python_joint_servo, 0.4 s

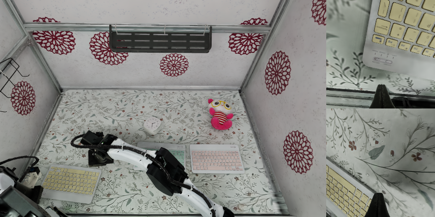R joints 62 144 126 -50 -7 50, 258 224 37, 11 42 -90, 26 -89 -38, 0. L joints 56 69 35 -56 -1 48, 88 436 32, 0 -1 -100, 14 -99 1, 0. Camera -112 -71 881, 63 -1 -77, 0 -100 1
right.servo_j([1.079, 2.506, 2.206, -0.868, -0.115, 0.870])
right.gripper.move(0.000)
left.servo_j([0.971, 1.208, 0.610, -0.983, -0.014, 0.831])
left.gripper.move(0.000)

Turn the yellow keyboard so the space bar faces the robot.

right.servo_j([1.075, 2.515, 2.211, -0.838, -0.135, 0.863])
